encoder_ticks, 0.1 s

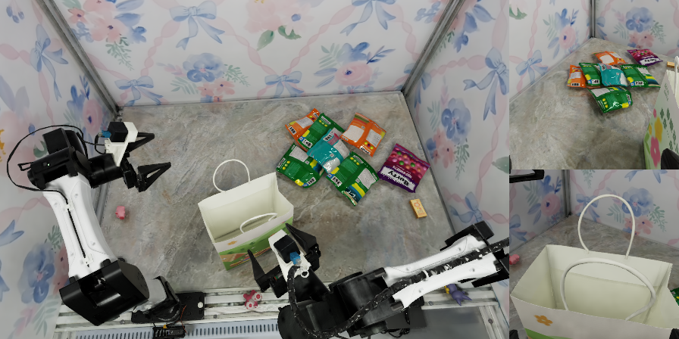R joints 106 75 73 -42 70 39, 75 18 341, 84 49 -24, 51 -86 5, 92. L joints 25 82 89 -82 76 74, 295 265 365, 48 -84 -25, -87 -49 0, 92. Camera -103 46 970, 49 0 -87, -5 -100 -2
3250,2897,2880,1571,2848,2491,92,2336,2977,3065,1114,2907,2890,92

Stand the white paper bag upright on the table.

3252,2888,2880,1585,2866,2490,92,2336,2977,3065,1114,2907,2890,93
